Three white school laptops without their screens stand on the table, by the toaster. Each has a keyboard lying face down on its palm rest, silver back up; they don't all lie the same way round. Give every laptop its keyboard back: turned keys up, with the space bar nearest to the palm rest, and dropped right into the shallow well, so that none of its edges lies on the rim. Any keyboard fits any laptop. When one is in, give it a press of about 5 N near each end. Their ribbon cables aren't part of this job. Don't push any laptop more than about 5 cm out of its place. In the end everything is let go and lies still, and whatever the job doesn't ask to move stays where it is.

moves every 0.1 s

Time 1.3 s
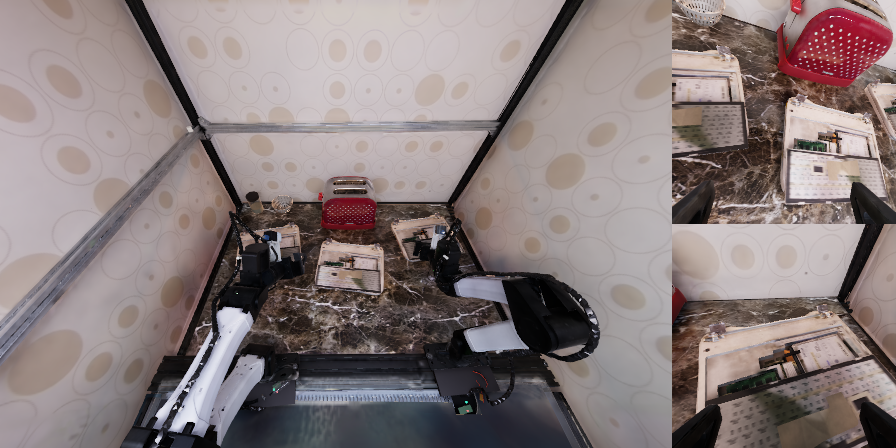C550 R592675368519531593598485486095 L461653344532555577594469484095

L494500505500503506488
L489500511499505512488
L484500516499508517481
L483495518501511520487
L483493518502513521481
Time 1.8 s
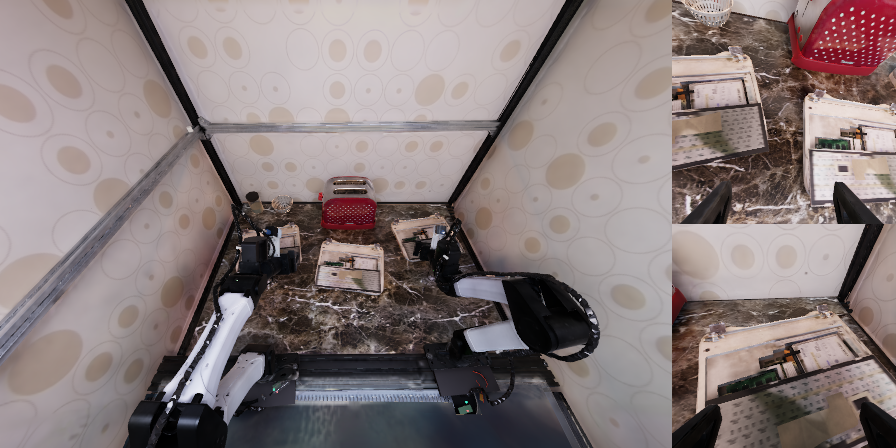C550 R592675368519531593598485486095 L456656348526563573596483480069

L484495517501515521488
L484497517500516521481
L484499516499516522487
L484499516499517522481
L484499516499517522488
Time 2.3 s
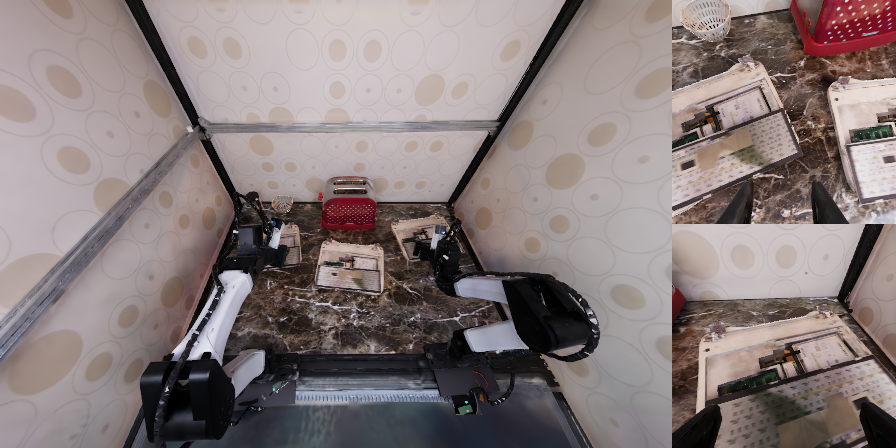C550 R592675368519531593598485486095 L450657356522571567593505464039

L481500517499517522494
L481501516498517522500
L480501516497518522500
L480502516497518522500
L480502516497518522500
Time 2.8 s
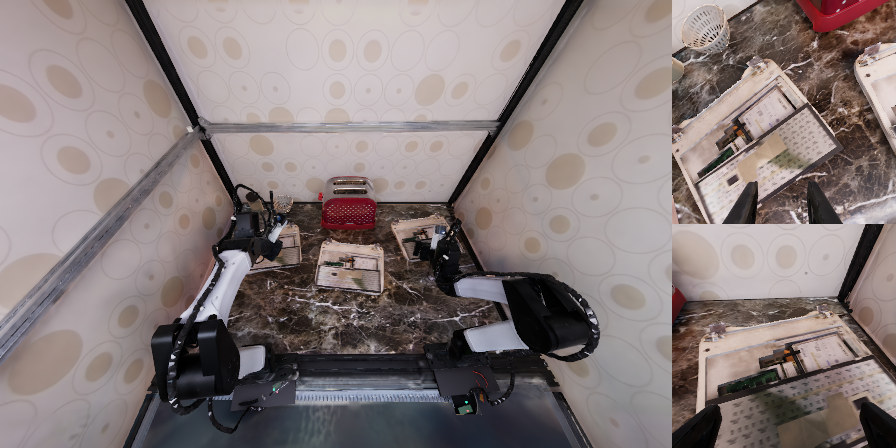C550 R592675368519531593598485486095 L444659363516578560580525446036

L480503515496519521500
L480503515495519521500
L480503515495520521500
L480504515494520520500
L480505514493521520500
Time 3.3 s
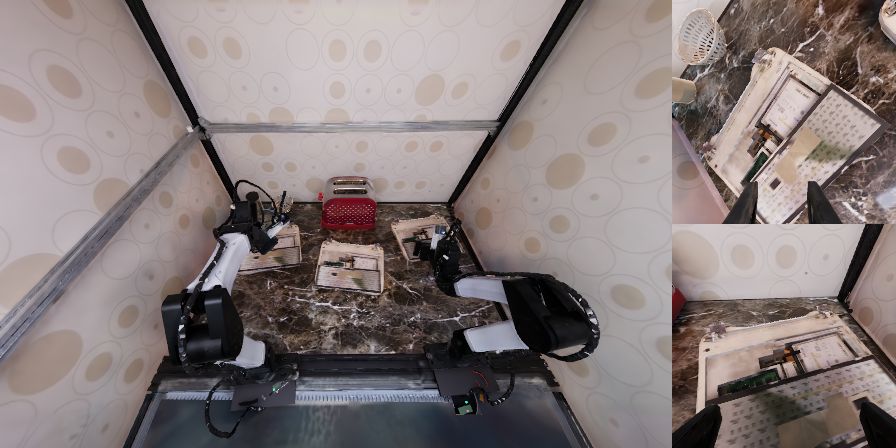C550 R592675368519531593598485486095 L438661370509585552558539428036

L480506514493521520500
L480507513492521520500
L486505507494516514500
L486504506493515513500
L487504505493514511500
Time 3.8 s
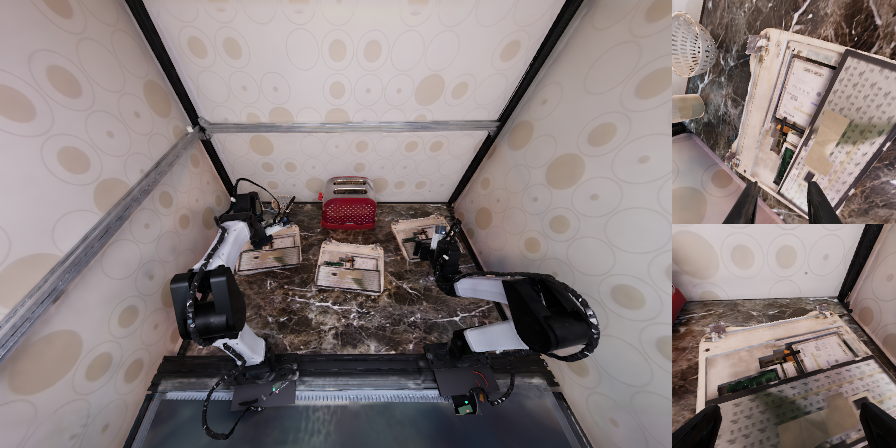C550 R592675368519531593598485486095 L433664374502589545533542416036

L487504507494514511500
L490504503495510508500
L492505501495509507500
L492504502495508506500
L491504505495509506500
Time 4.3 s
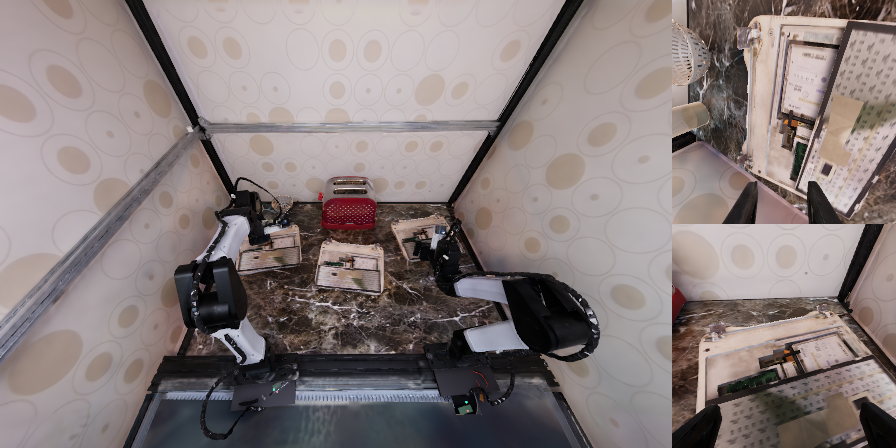C550 R592675368519531593598485486095 L431666377499591541519541411036

L491505504494509506500
L491505503494509507500
L493504501495507505500
L495503499496505503500
L497502498497503502500
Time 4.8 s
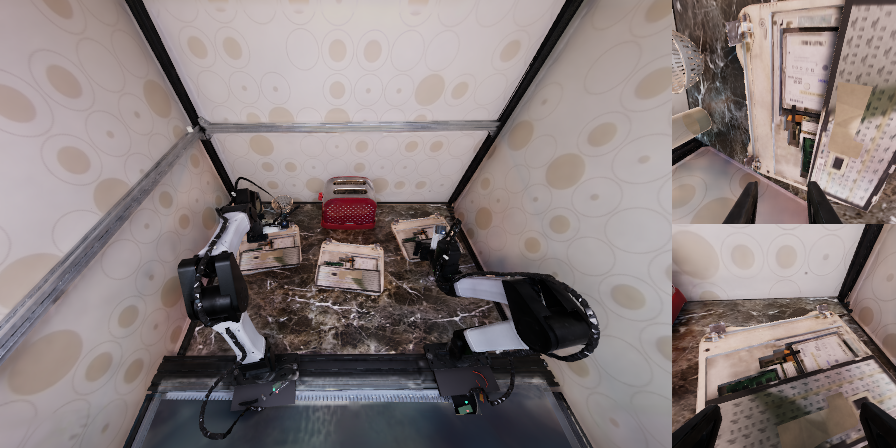C550 R592675368519531593598485486095 L429667378496592538509539408036

L497501498497501501500
L497501499
L498501499
L498502499
L499502498
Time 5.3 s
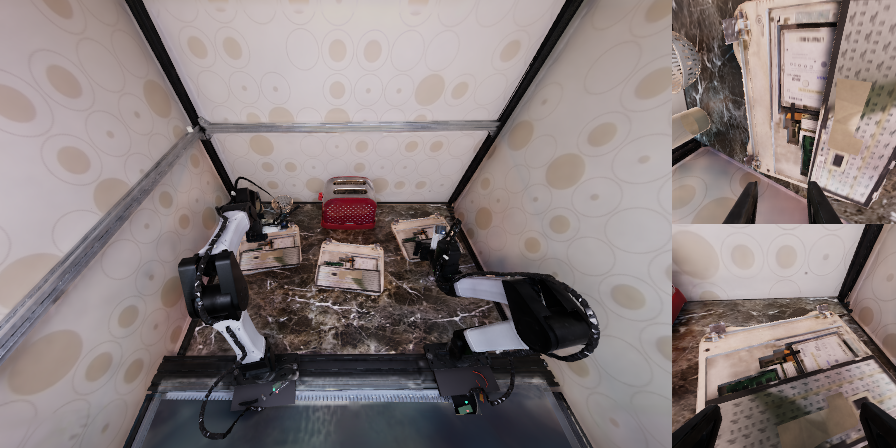C550 R592675368519531593598485486095 L428668378496593537508537407036

hold
hold
hold
hold
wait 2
L500514506499500500486
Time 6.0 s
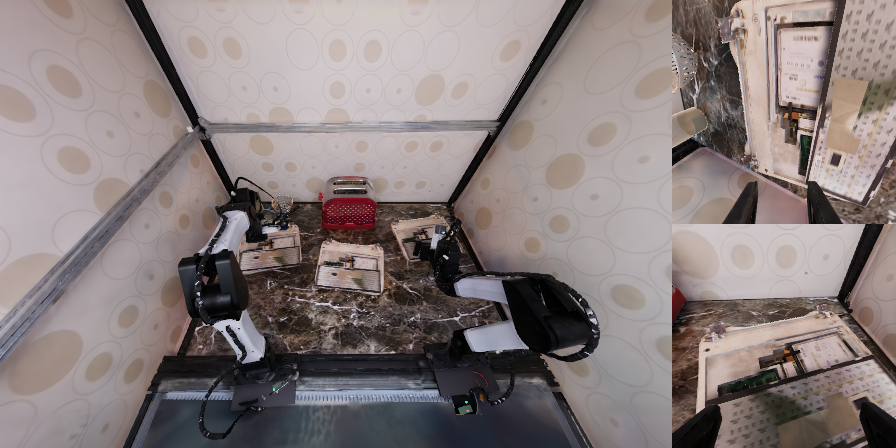C550 R592675368519531593598485486095 L428668378496593536508536407032

L501528512497500499486
L501529513497500499492
L501533514497500500487
L502531516499500500487
L502524515500500500494
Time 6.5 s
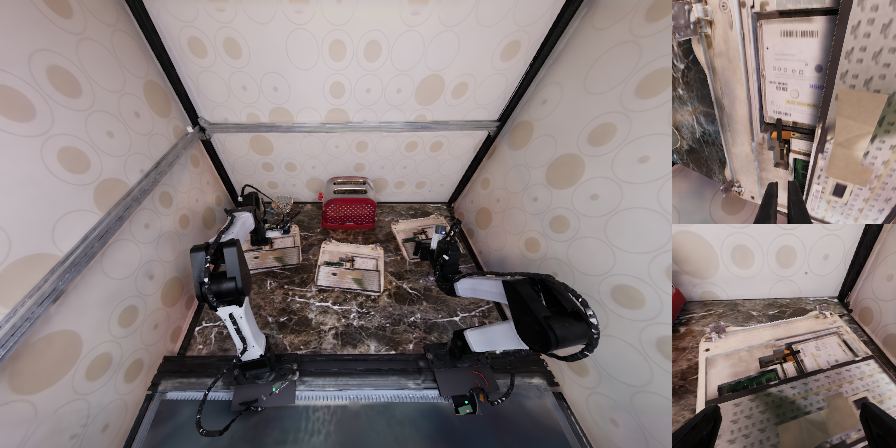C550 R592675368519531593598485486095 L428682381497596528508529405008

L502530513499500500500
L502532511499500500500
L503528510499499500500
L503523507
L504517504
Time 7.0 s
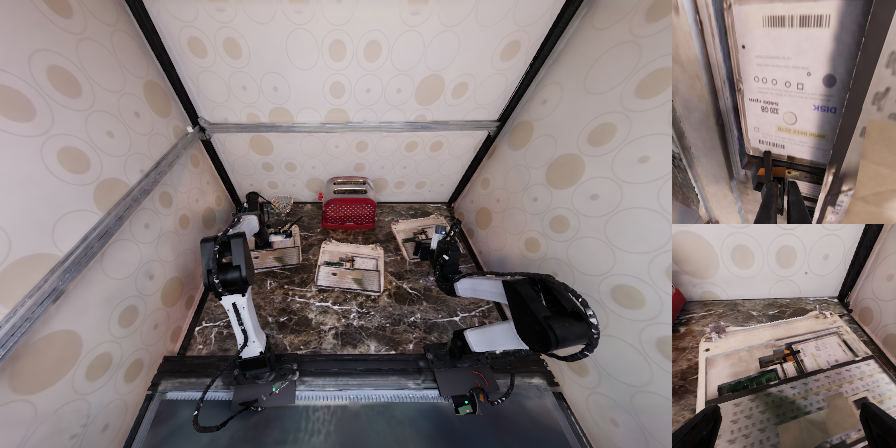C550 R592675368519531593598485486095 L427694383497597525508525404008

L506509497
L507507488
L508506481
L508498482
L508498481
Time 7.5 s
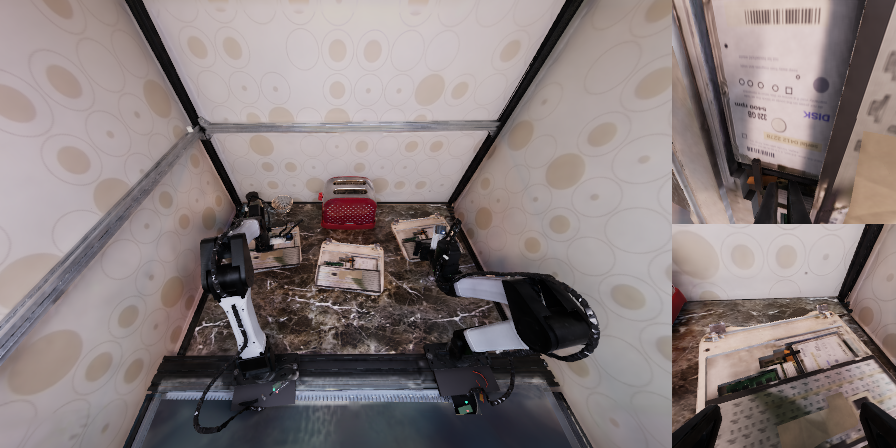C550 R592675368519531593598485486095 L427696381496596527508528404008

L508497484
L508497485
L508497484
L508497482
L508497482
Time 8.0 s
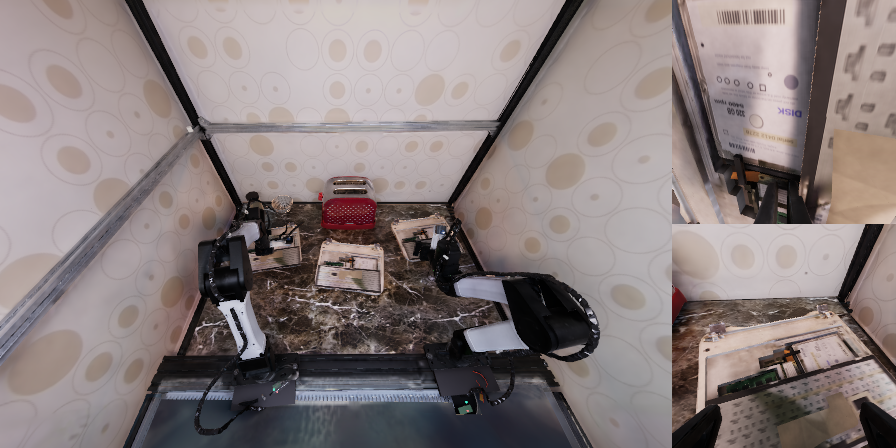C550 R592675368519531593598485486095 L428696378496596527509527404008

L508496485
L507496488
L507496490
L507496492
L507496492
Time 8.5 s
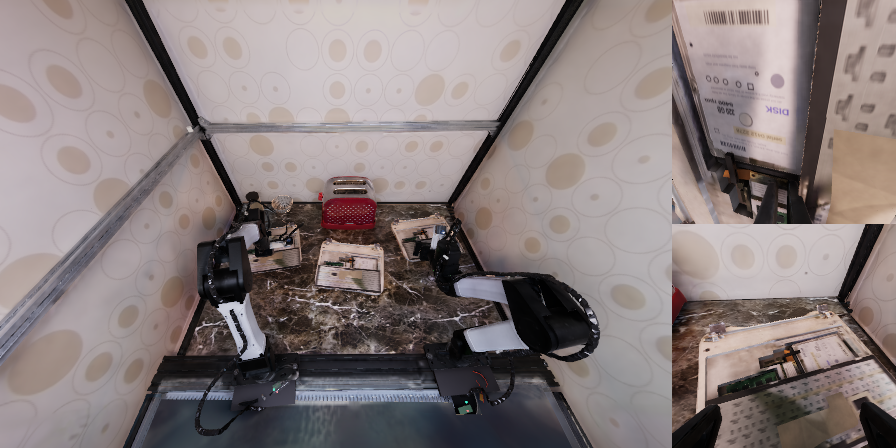C550 R592675368519531593598485486095 L428696377496596527509527404008

L507496492
L506496493
L503496496
L501498498
hold
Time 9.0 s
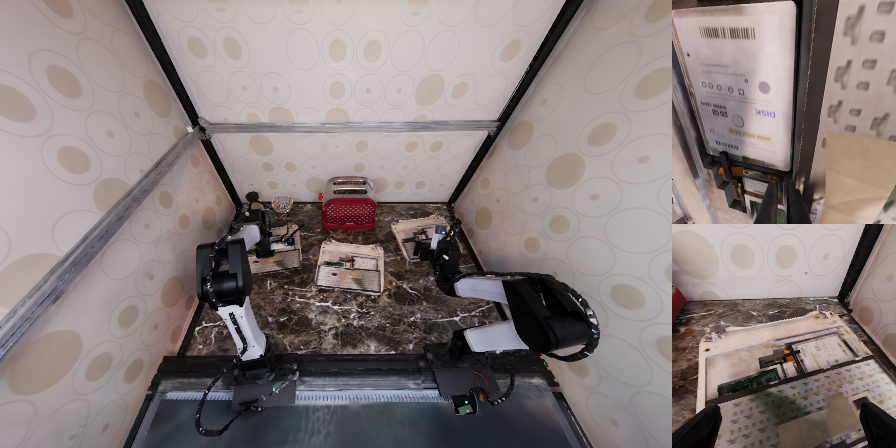C550 R592675368519531593598485486095 L430695375496596526509527404008

hold
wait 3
L500486502507501501500
L500472504514501502500
L498473515510501501500
L495478530504501500500
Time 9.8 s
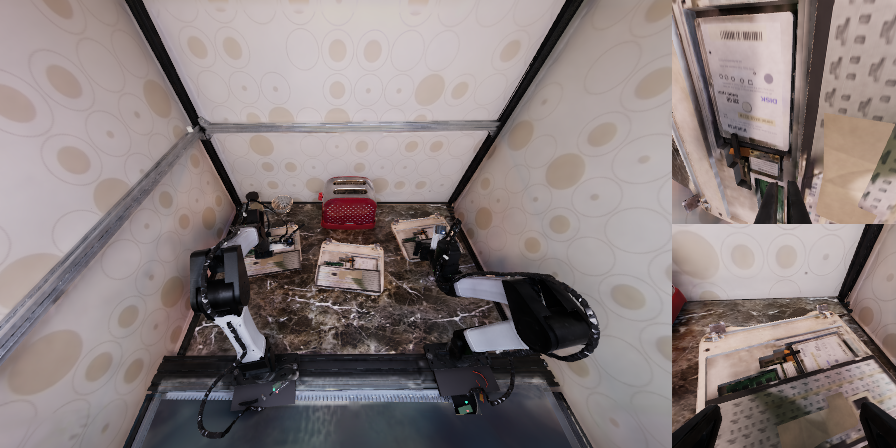C550 R592675368519531593598485486095 L430688374495594533509533406008

L495501533497501499500
L497522523491501498500
L499531505489501498500
L500530497491501498500
L500522499496501499500
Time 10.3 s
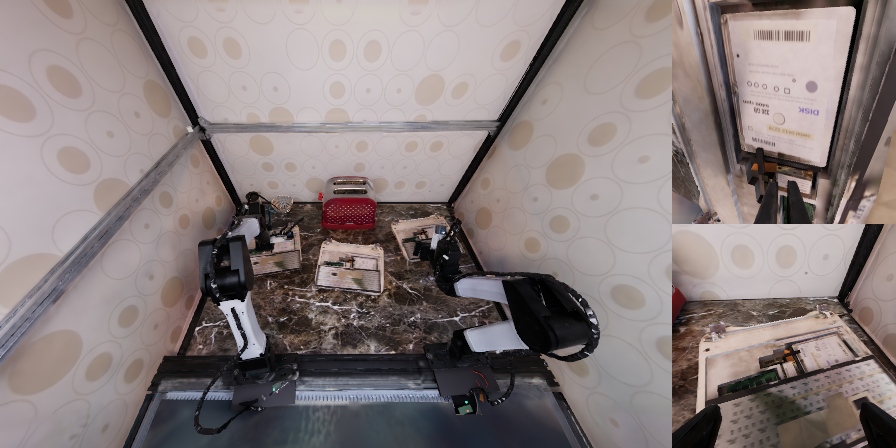C550 R592675368519531593598485486095 L429692381496596527509527404008

L500515498
L501514494
L501512490
L501505493
L500498498
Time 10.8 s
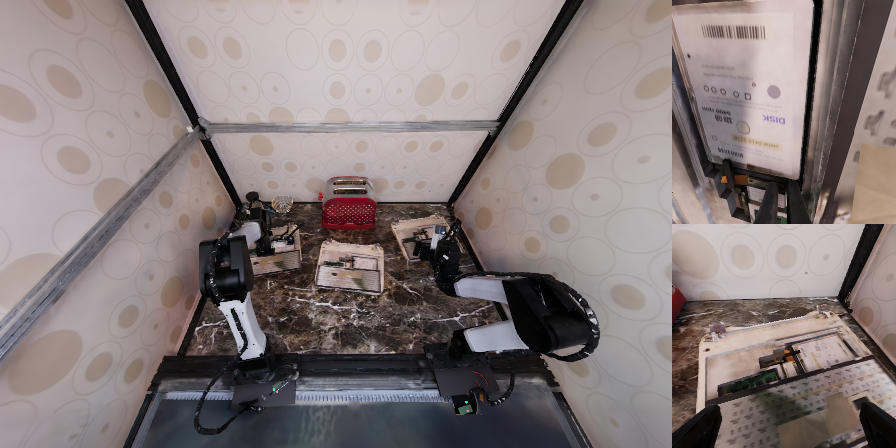C550 R592675368519531593598485486095 L429696376497597524509524403008

L500497498
L500496498
L500496497
L500496500
L500497503
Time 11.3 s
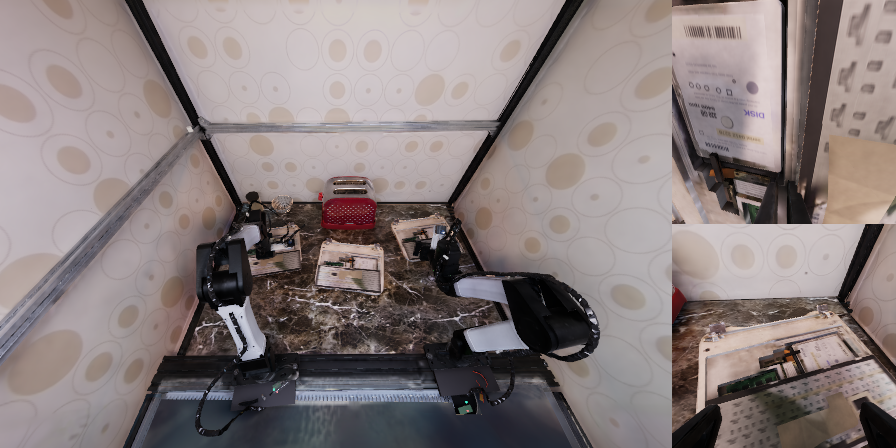C550 R592675368519531593598485486095 L430696373497597524509525404008

L499498504
L499499504
L499498504
L500498504
L500498504
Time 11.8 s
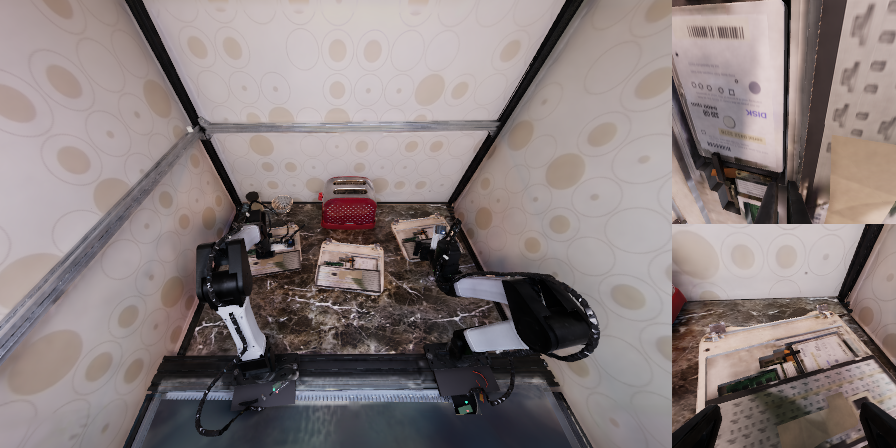C550 R592675368519531593598485486095 L430695374497597525509525404008

L500498503
L500499502
L500499502
hold
hold
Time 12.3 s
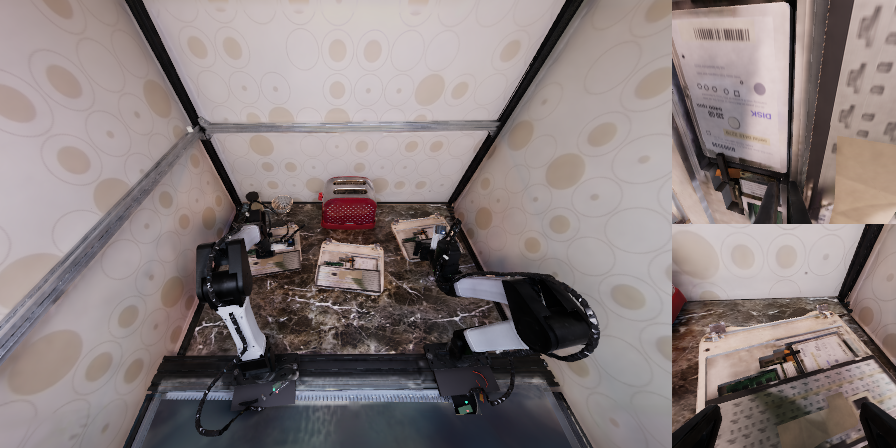C550 R592675368519531593598485486095 L430695374497596526508526404008

hold
L500486502507500501500
L500472504514500502500
L498473514509500501500
L496480527502499500500
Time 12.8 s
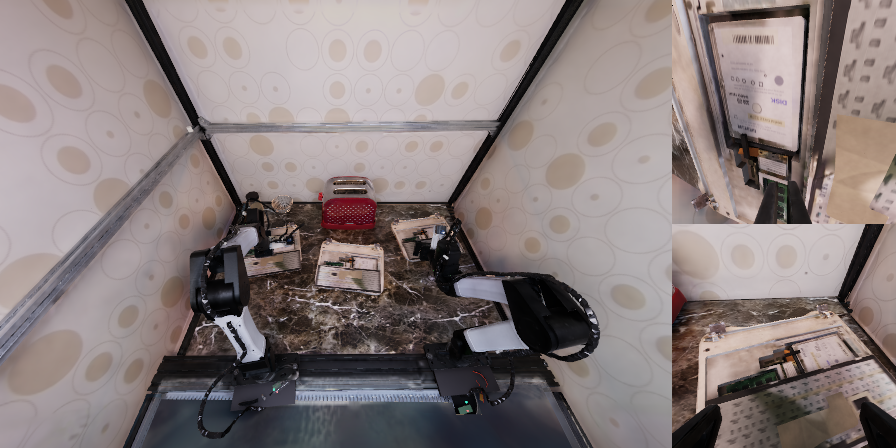C550 R592675368519531593598485486095 L430687376496593535508535407008

L496505528494499499500
L497528516488499498500
L499537498486499498500
L501536490488499498500
L501526493493500499500
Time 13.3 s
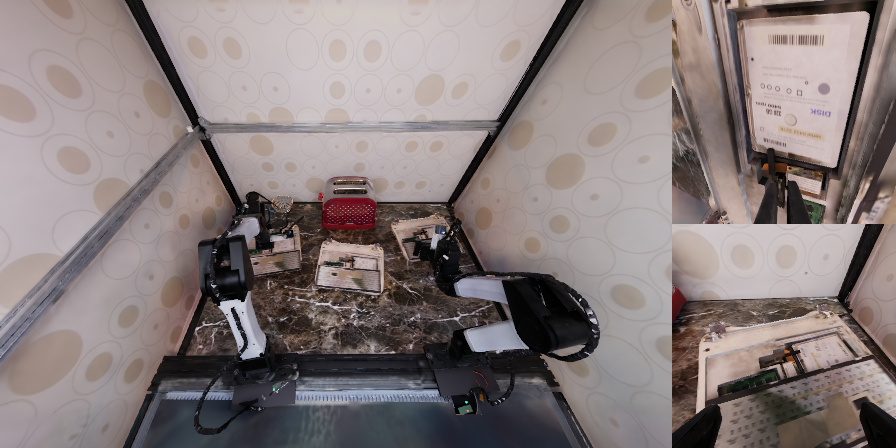C550 R592675368519531593598485486095 L429691382497595530508530405008

L501519492496500500500
L501518488496499500500
L501517488496499499500
L501511489
L501504492
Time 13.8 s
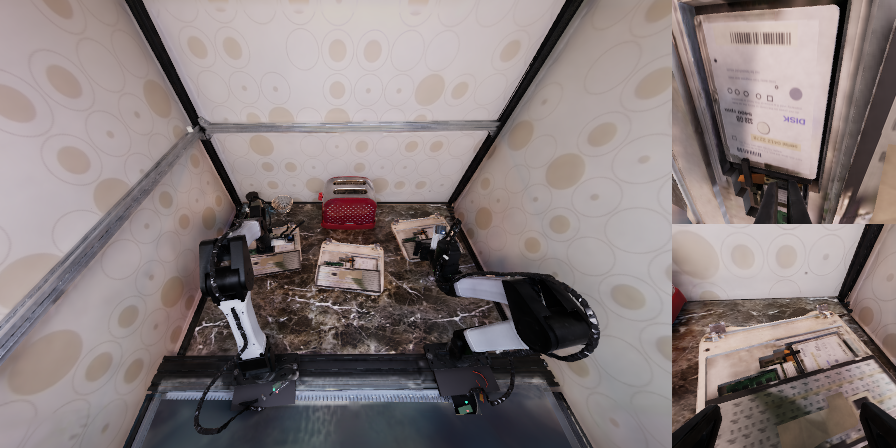C550 R592675368519531593598485486095 L429695379497596526508527404008

L501503491
L501500491
L501499492
L501499491
L501500493
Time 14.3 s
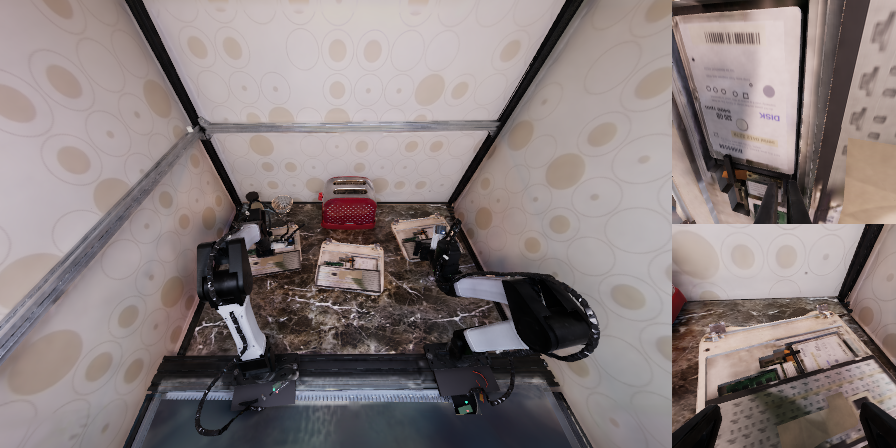C550 R592675368519531593598485486095 L430695375497596527508527404008

L501501496
L500501498
L500502499
L500502498
L500502498
L500502498
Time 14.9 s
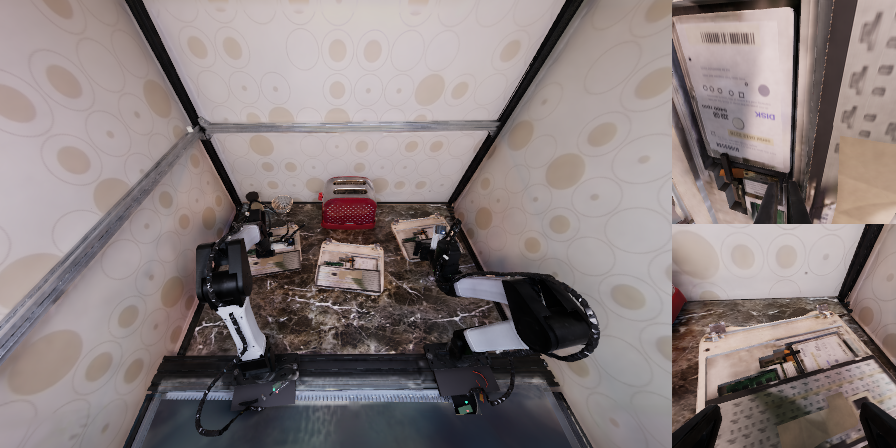C550 R592675368519531593598485486095 L430695375497596527508527404008

hold
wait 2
L499487502507500501500
L499473503514500502500
L498473514509500502500
L496478529503500501500
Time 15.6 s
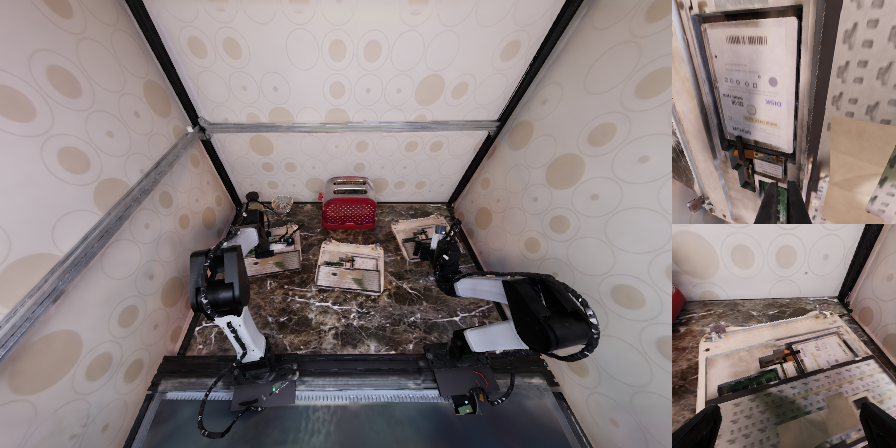C550 R592675368519531593598485486095 L430688375496594535508535407008

L495501531495500500500
L496525519489499499500
L499534500486499498500
L500533492488500499500
L500524494493500499500
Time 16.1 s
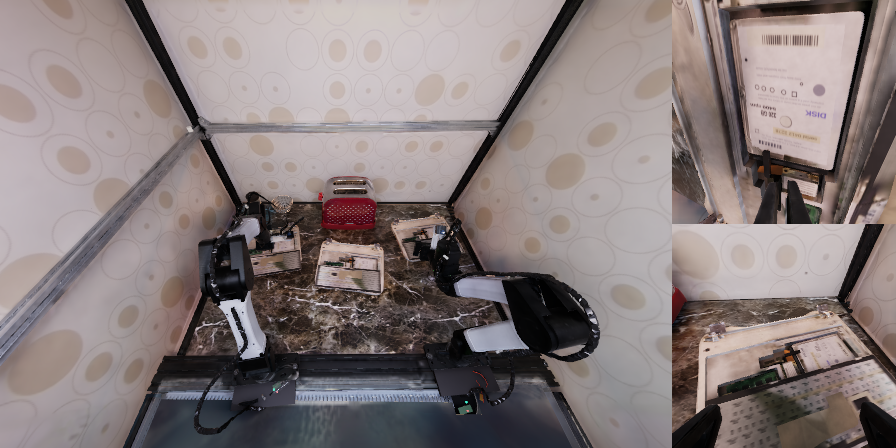C550 R592675368519531593598485486095 L429691382497596529508529405008

L500516495497500500500
L501515490
L502514486497500500500
L501508487
L500499493
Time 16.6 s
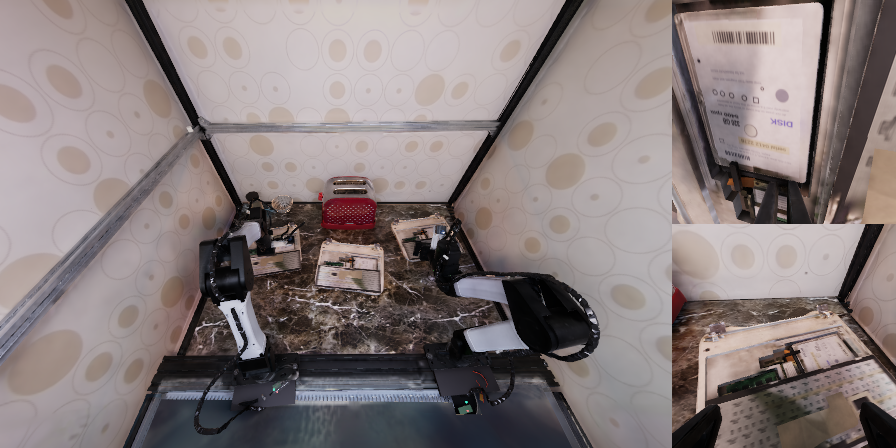C550 R592675368519531593598485486095 L430696377498597526508526404008

L500497494
L501498493
L501499492
L500499494
L499498498
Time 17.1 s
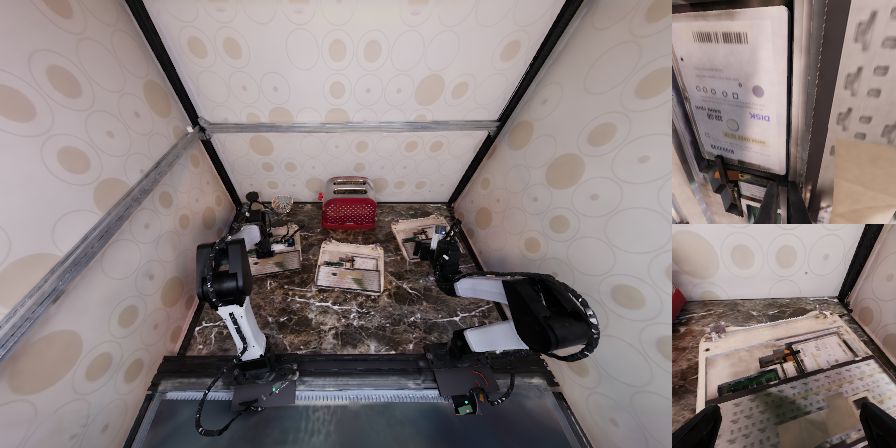C550 R592675368519531593598485486095 L430695374498597526508526404008

hold
hold
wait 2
L500486502507500501500
L499472504514500503500
L501468491519500503508
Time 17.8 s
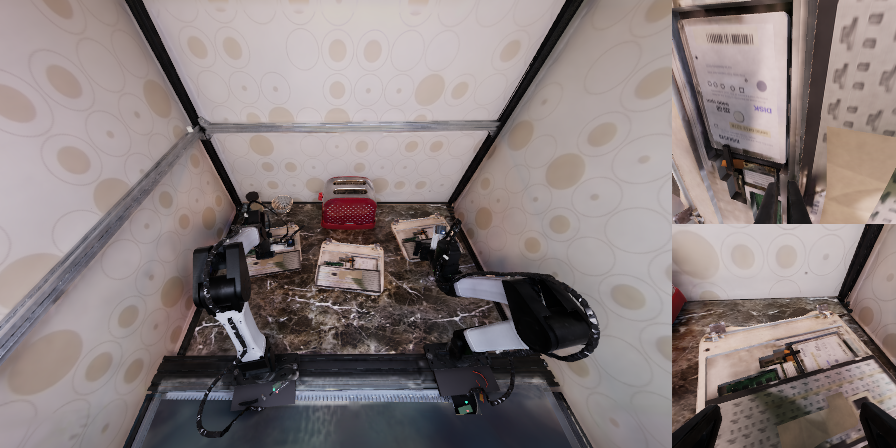C550 R592675368519531593598485486095 L430691373496594533508533406010

L502470481522501504508
L501482481517501503505
L502490481518501503510
L501493481520501503509
L501496481517501503505
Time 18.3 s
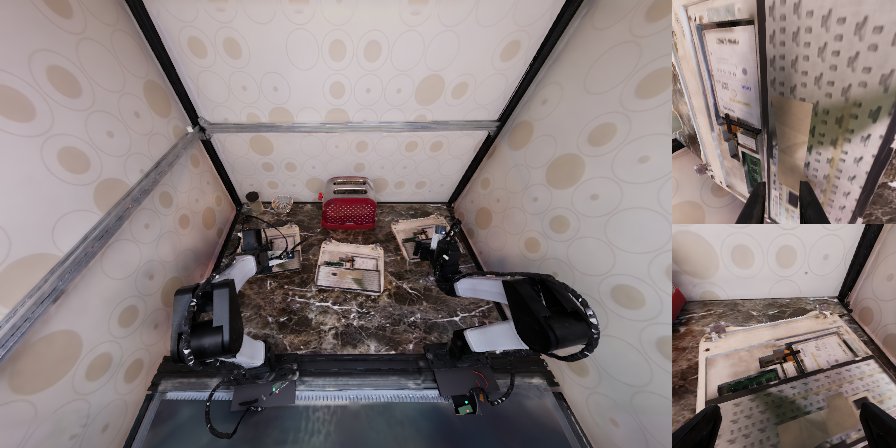C550 R592675368519531593598485486095 L433686359494586551507551414025

L501493482519502503509
L500490488520501503509
L500494483519501503505
L499493493514501503500
L498493498513501503500
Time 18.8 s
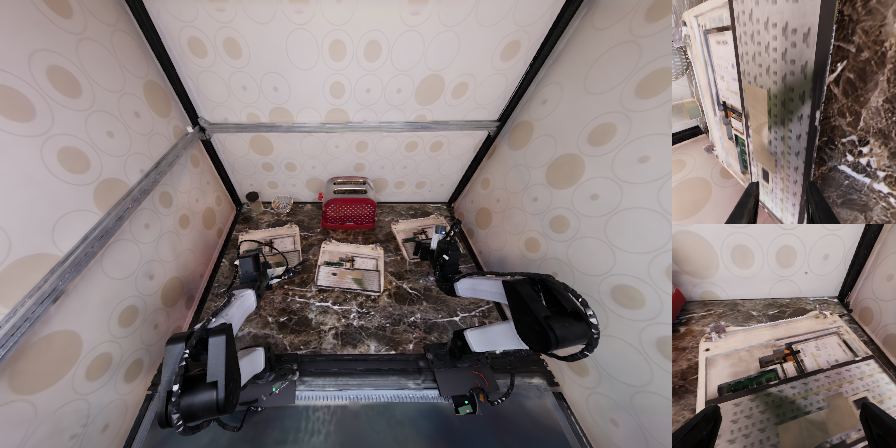C550 R592675368519531593598485486095 L434685349492575566505566425033

L498494499512501503500
L499497495511501502500
L499497495510501502500
L499495499509501502500
L499495499508501502500
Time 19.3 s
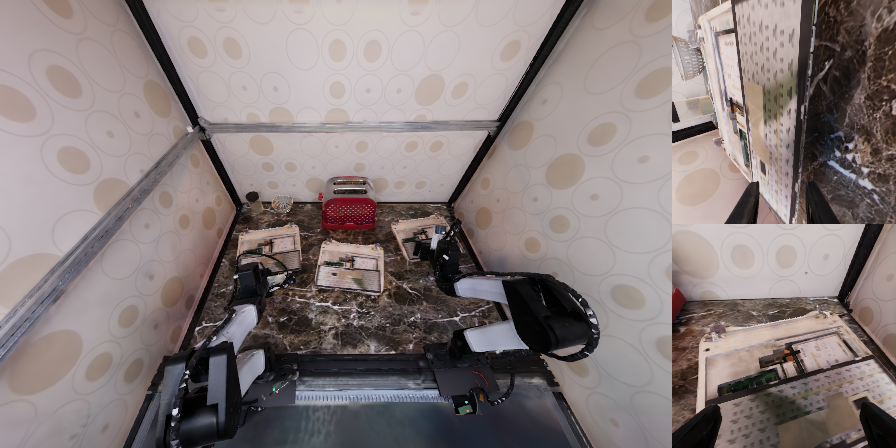C550 R592675368519531593598485486095 L435686344491568573503573432033

L498495499507501502500
L498497498507501502500
L498498498506500502500
L499497501505500502500
L498496503504500501500
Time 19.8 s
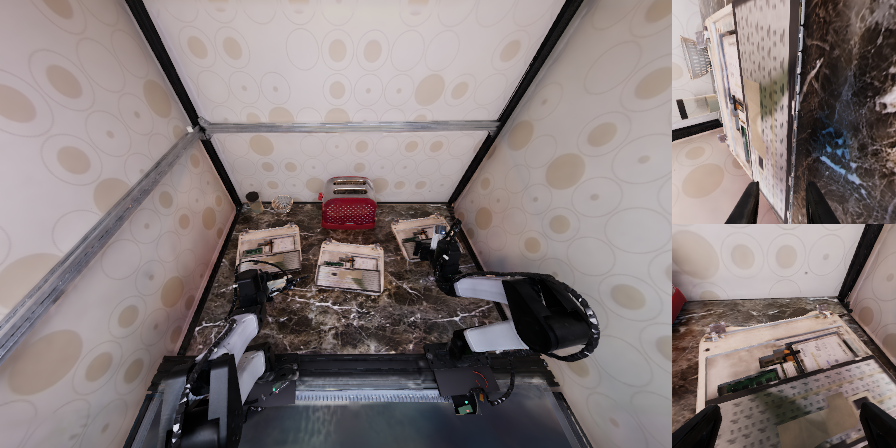C550 R592675368519531593598485486095 L435686342491564576502577436033

L498495505503500501500
L498497504
L498497504
L498497504
L498498503
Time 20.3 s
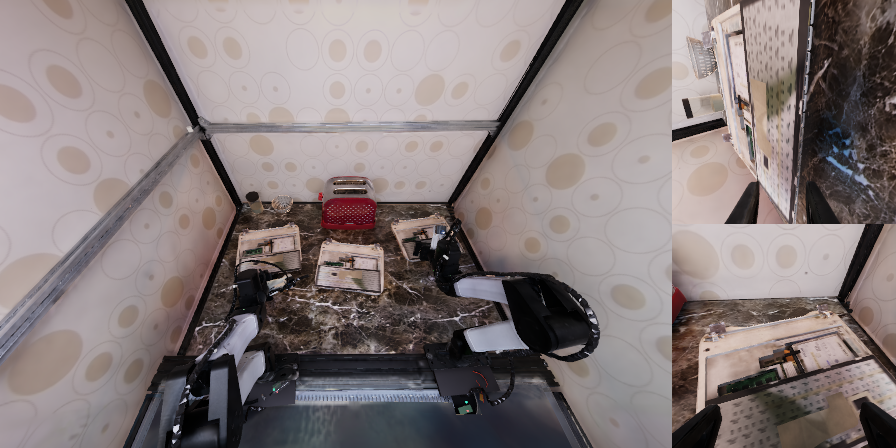C550 R592675368519531593598485486095 L435685343491563577502578437033

L499499503
hold
hold
hold
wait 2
L500508507503500501500
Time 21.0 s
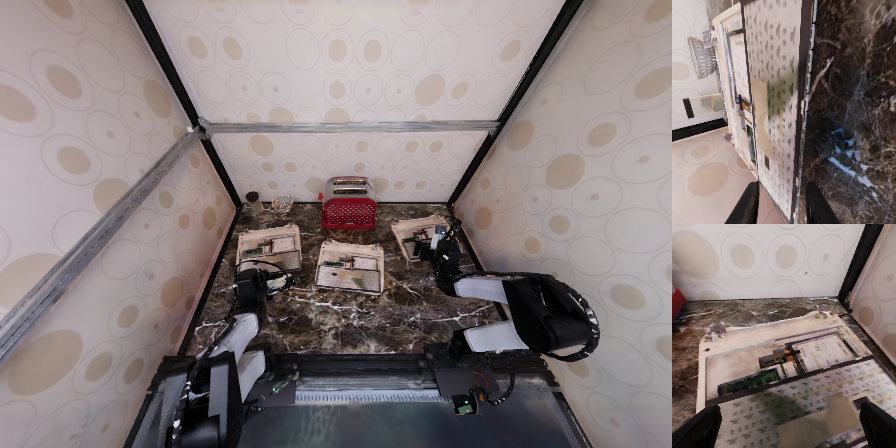C550 R592675368519531593598485486095 L435685343490562578502578438034

L500516512504500501500
L500519514506500502500
L499511510506499502500
L498495516509499502500
L497490519509499502500
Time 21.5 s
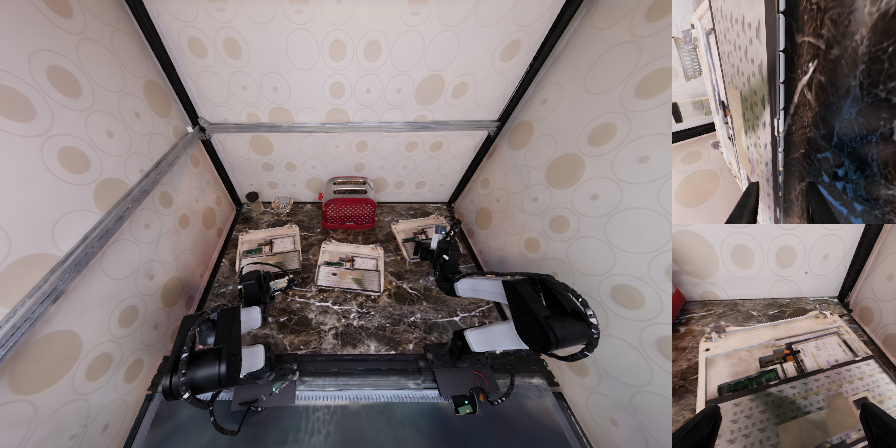C550 R592675368519531593598485486095 L434693346490562578501579438034

L497496516506499501500
L498497515504499501500
L498495515504499501500
L498495515504499501500
L498498513503499501500
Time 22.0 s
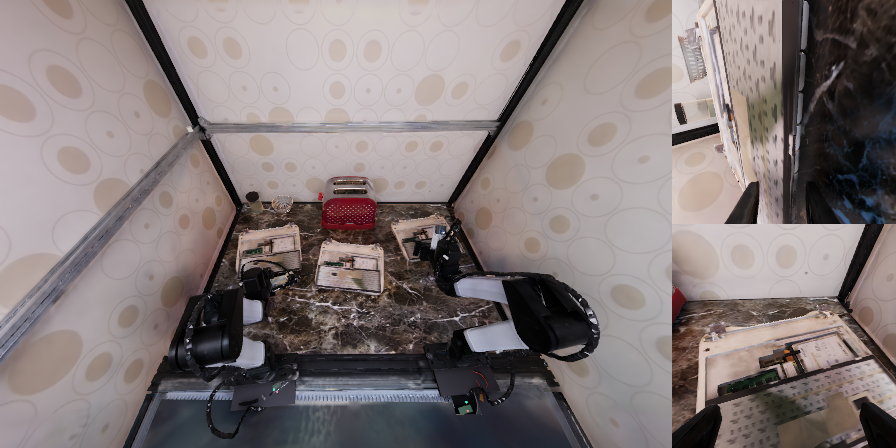C550 R592675368519531593598485486095 L434694351490560580501580440034

L498500511
L499498509
L499496507
L500496505
L500498503
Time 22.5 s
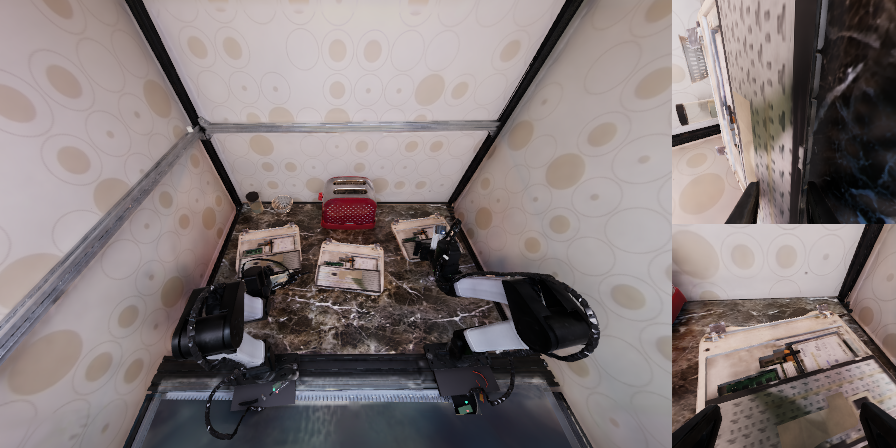C550 R592675368519531593598485486095 L433694353490559580500581441034

L500498502
L500499502
L499499502
hold
hold
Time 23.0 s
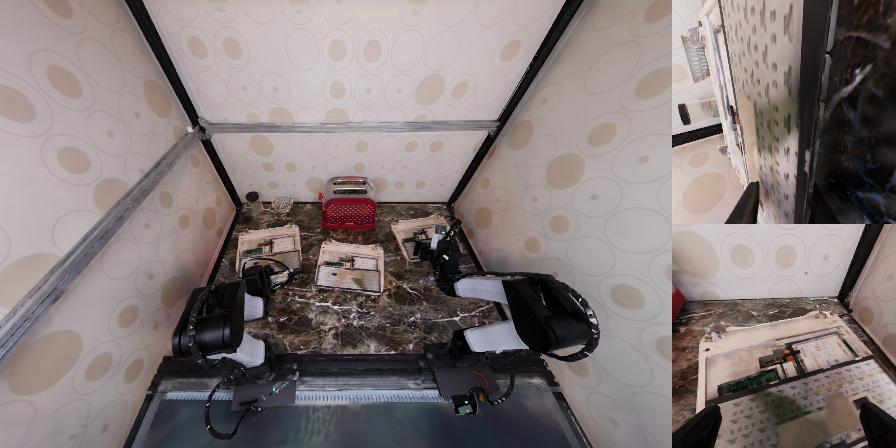C550 R592675368519531593598485486095 L433694353489558581500581442034

hold
hold
hold
L501499499500500499480
L501498498500500499480
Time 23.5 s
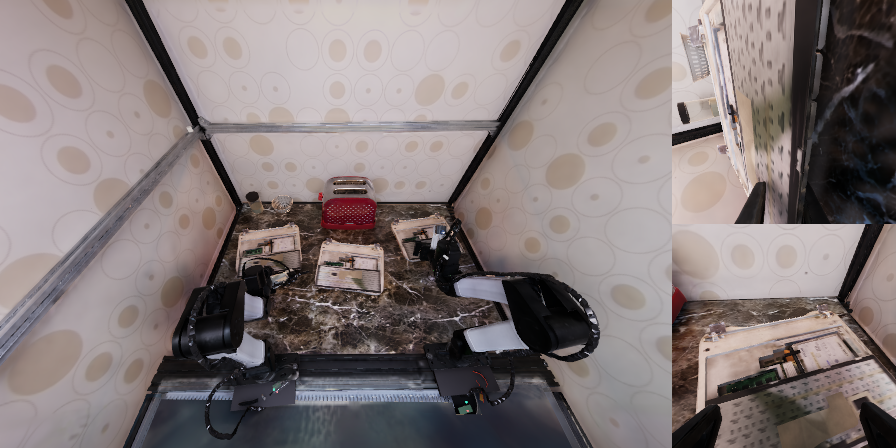C550 R592675368519531593598485486095 L433693353489558581501581442020

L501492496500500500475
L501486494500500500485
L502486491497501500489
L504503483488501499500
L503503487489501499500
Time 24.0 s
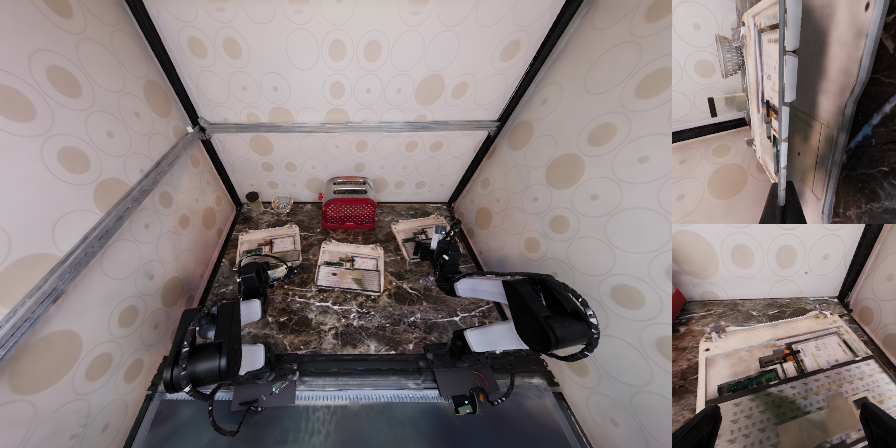C550 R592675368519531593598485486095 L433683355488552585501585448004

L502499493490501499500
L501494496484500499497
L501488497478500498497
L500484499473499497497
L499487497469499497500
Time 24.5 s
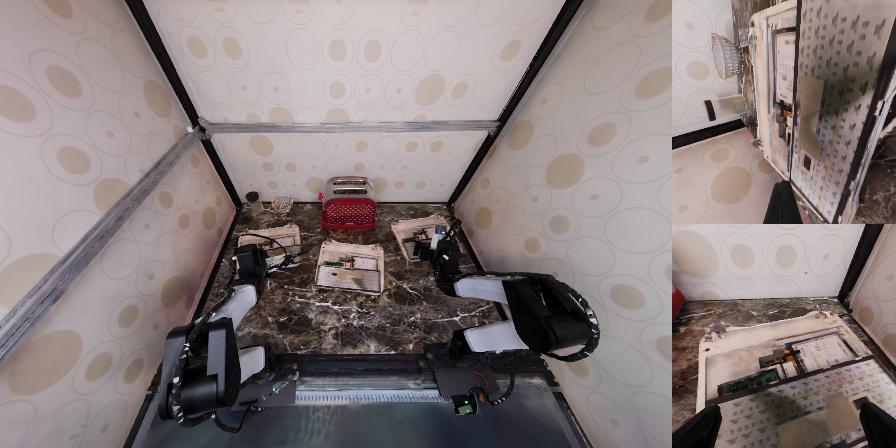C550 R592675368519531593598485486095 L432673360489563577502577437000

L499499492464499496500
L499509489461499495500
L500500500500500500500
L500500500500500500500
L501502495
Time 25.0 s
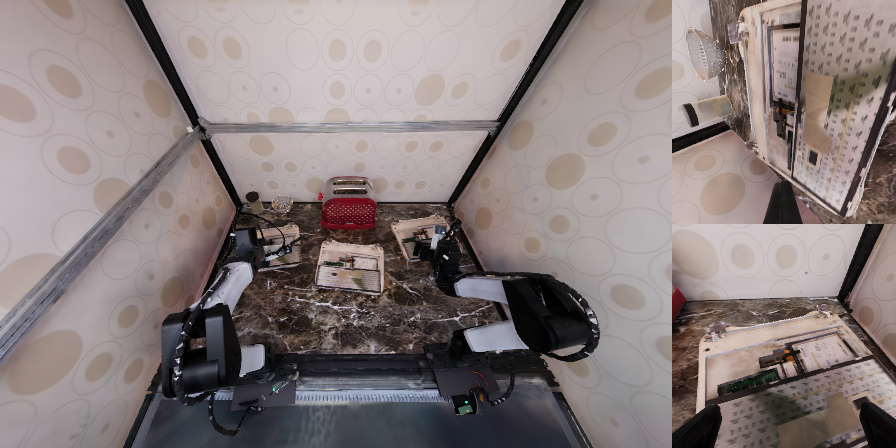C550 R592675368519531593598485486095 L431671364490575565504566425000

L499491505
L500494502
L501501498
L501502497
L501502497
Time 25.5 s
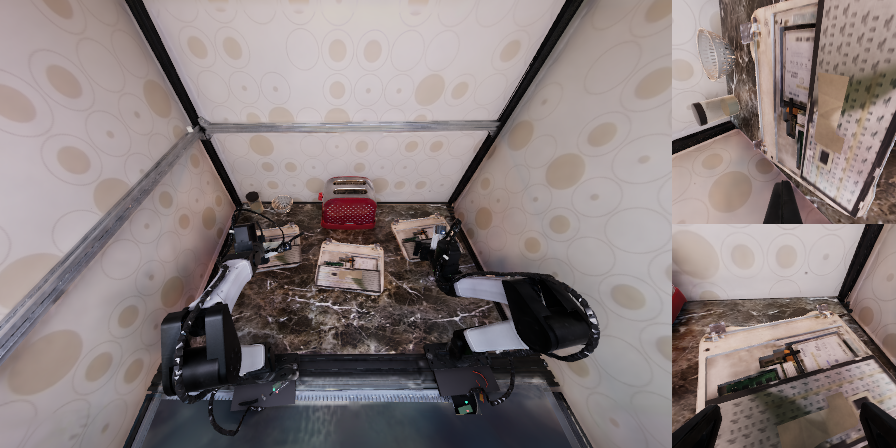C550 R592675368519531593598485486095 L431668365489574566504567426000

L500510510492500499514
L499517523486500498506
L499515522488500498500
L499520520486500498500
L500523517483500497505
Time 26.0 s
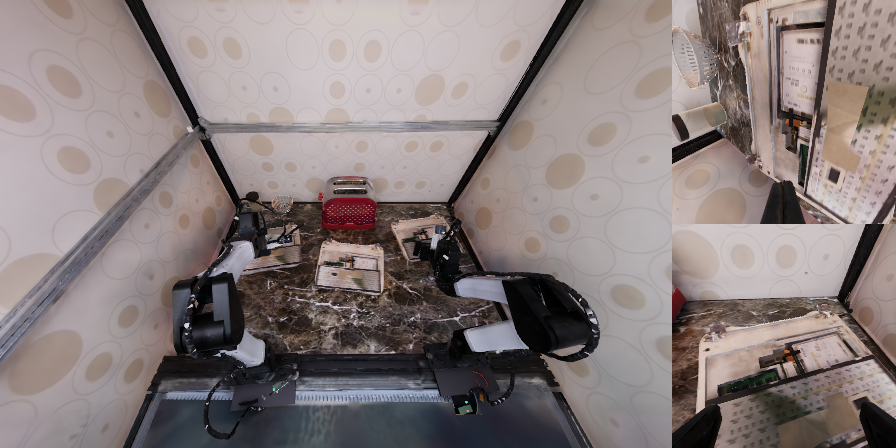C550 R592675368519531593598485486095 L430674375491582556505557418003

L500520515485500498505
L500525515484500497506
L501529512481500497500
L501524510484500497500
L502532506482500497500
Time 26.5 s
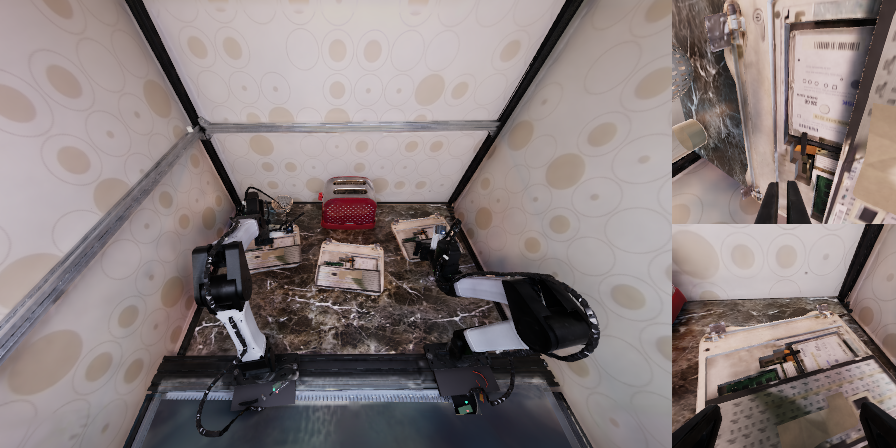C550 R592675368519531593598485486095 L429682386493591542507542410008

L503536499480500496500
L502531499483500497500
L503528493488500497500
L503522485492500498500
L504514482495500498500
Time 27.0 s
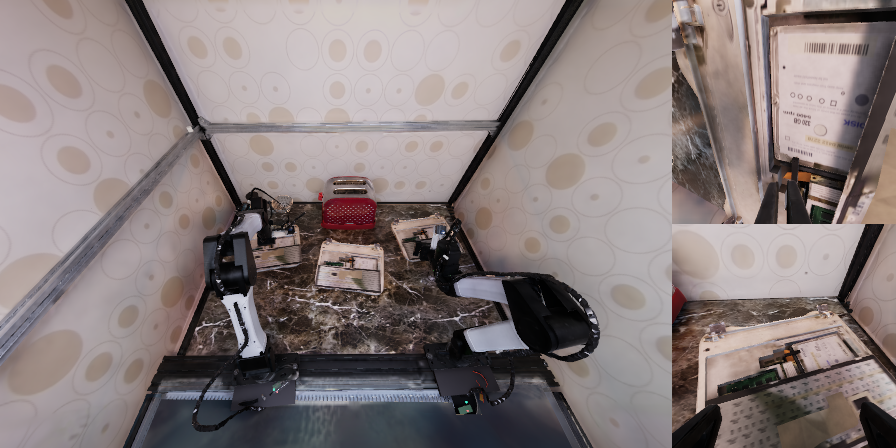C550 R592675368519531593598485486095 L429691387495595530508530405008

L505513476495501498500
L506509473496501499500
L505500476
L504491483
L503492488
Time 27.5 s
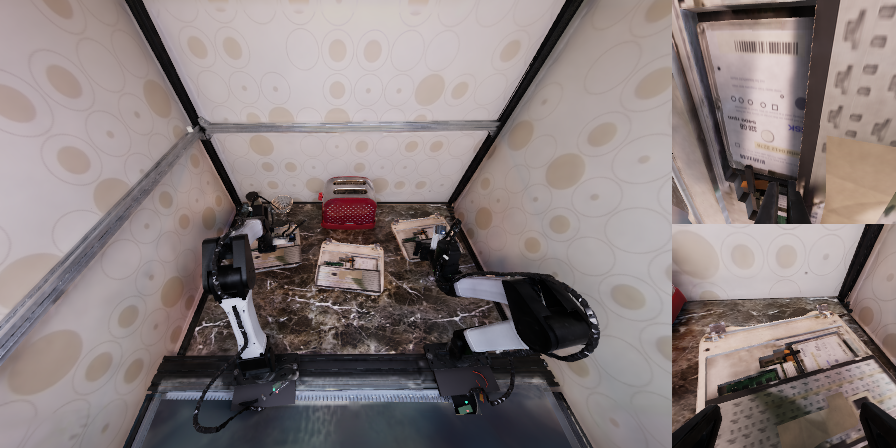C550 R592675368519531593598485486095 L430695380496596526509526404008

L503494489
L503496487
L504495484
L504495483
L504495485
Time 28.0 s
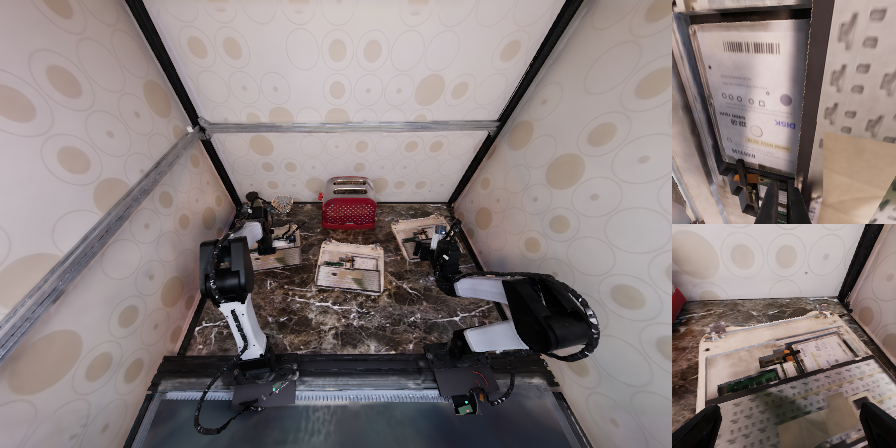C550 R592675368519531593598485486095 L431694378496596527508527404008

L503496488
L502497491
L502497491
L502497491
L502497492
